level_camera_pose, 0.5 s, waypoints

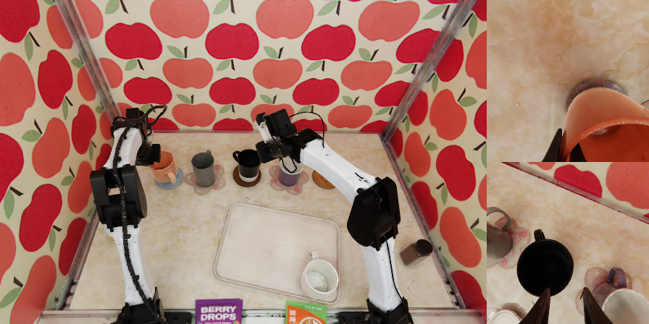R 84 710 625, -29 77 57, 89 -1 46, 35. L -317 796 631, -3 96 27, 100 0 9, 8. Camera 879, 2 78 63, 100 -2 0
R521678406471577557589499546035 L421699408497596527600500509008

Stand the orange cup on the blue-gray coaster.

L421700408498596527600500509000
